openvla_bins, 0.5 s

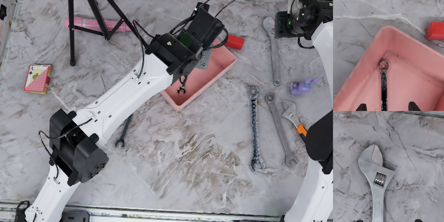R 354 -248 716, 19 -25 95, 98 -1 -19, 44. L 77 -175 688, 20 -34 92, 95 28 -11, 41. Camera 732, -1 -26 -96

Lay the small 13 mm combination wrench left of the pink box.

128 128 128 128 128 128 123 130 141 178 124 125 129 111
